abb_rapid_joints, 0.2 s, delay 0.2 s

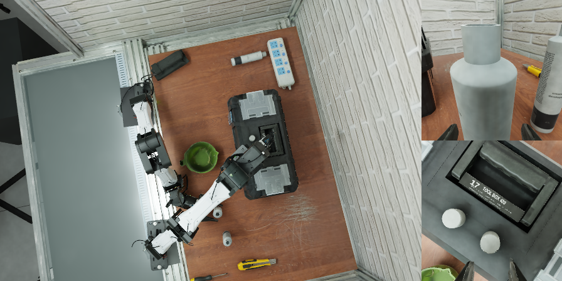R joints 37 127 142 -76 1 0, 415 10 228, 37 29 -88, 60 -80 0, 33. L joints -76 142 72 70 -50 1, 261 -194 69, 90 -43 -1, -43 -90 -1, 60. Camera 260 -65 1332, 1 13 -99, 99 -12 -1
T_ROB_R: MoveAbsJ [37.3,127.3,141.7,-75.7,0.7,-0.1], vmax, fine, tool0;
T_ROB_R: g_MoveTo 33.3;
T_ROB_L: MoveAbsJ [-75.7,141.6,71.7,70.4,-49.7,1.3], vmax, fine, tool0;
T_ROB_L: g_MoveTo 59.7;

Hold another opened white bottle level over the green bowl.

T_ROB_R: g_MoveTo 33.4;
T_ROB_L: MoveAbsJ [-75.7,141.6,71.7,70.1,-49.7,1.0], vmax, fine, tool0;
T_ROB_L: g_MoveTo 56.1;
